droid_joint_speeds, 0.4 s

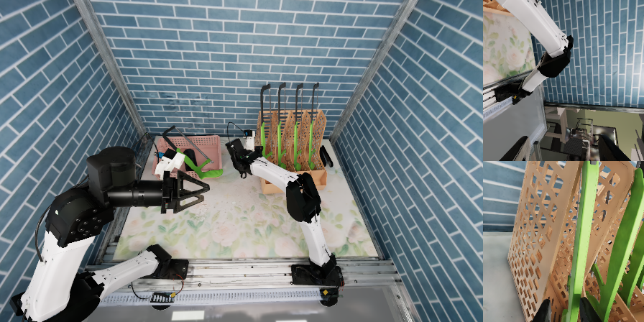R joints 41 129 108 -28 66 18, 500 -68 180, 81 -50 -32, -34 -83 44, 27. L joints -34 52 95 -66 40 -67, 89 116 456, 22 -93 -29, -7 -31 95, 59. Camera -148 34 882, 63 -2 -78, 3 -100 5

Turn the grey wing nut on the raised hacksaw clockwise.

[0.07, -0.01, 0.05, -0.19, 0.05, 0.13, 0.70, 0.00, 0.00, 0.00, 0.00, 0.00, 0.00, 0.36]
